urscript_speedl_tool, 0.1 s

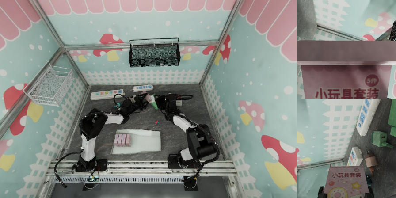R 38 736 559, -52 33 79, 19 95 -27, 36. L -30 754 573, 75 1 66, -20 -95 25, 65. Camera 922, -2 80 60, 100 2 0

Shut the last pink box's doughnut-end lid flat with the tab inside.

speedl(in_tool([-0.040, 0.005, -0.002, 0.00, 0.00, 0.00]), a=5) # right
rq_move(156) # right
speedl(in_tool([0.000, 0.000, 0.000, 0.00, 0.00, 0.00]), a=5) # left
rq_move(89) # left
